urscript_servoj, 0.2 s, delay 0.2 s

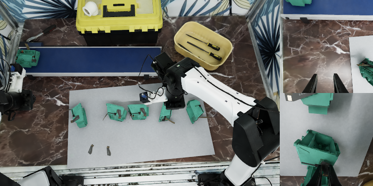R joints 34 106 81 -65 2 -60, 284 -115 94, 0 -1 -100, 100 7 0, 13. L joints 23 75 56 -48 10 20, 288 393 143, 42 -1 -91, 0 -100 1, 31. Camera -4 6 871, 39 -1 -92, -2 -100 0
servoj([0.5904, 1.8462, 1.4086, -1.1338, 0.0302, -1.0550]) # right
rq_move(220) # right
servoj([0.4019, 1.3074, 0.9824, -0.8321, 0.1687, 0.3527]) # left
rq_move(171) # left

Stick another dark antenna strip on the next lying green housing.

servoj([0.5911, 1.8654, 1.3913, -1.1299, 0.0319, -1.0584]) # right
rq_move(227) # right
rq_move(170) # left
